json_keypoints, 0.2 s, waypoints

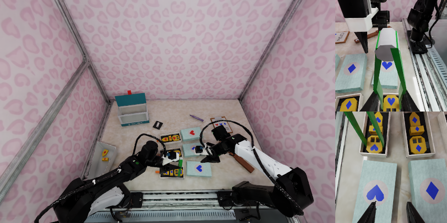R 189 -131 108, -3 57 -82, 100 4 0, 40. L 139 14 154, -1 -92 -38, -100 1 0, 32. Camera -112 66 893, 64 0 -77, -1 -100 0
{"right": {"points": [192.5, -198.7, 206.9, 159.2, -132.1, 108.1, 219.4, -129.6, 107.8]}, "left": {"points": [139.4, 124.4, 199.5, 112.7, 13.8, 153.4, 164.5, 13.3, 153.6]}}

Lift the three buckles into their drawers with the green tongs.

{"right": {"points": [192.5, -198.6, 206.9, 159.4, -131.9, 108.2, 219.1, -129.4, 108.0]}, "left": {"points": [139.7, 125.0, 196.0, 118.7, 14.5, 149.2, 160.5, 14.5, 149.1]}}
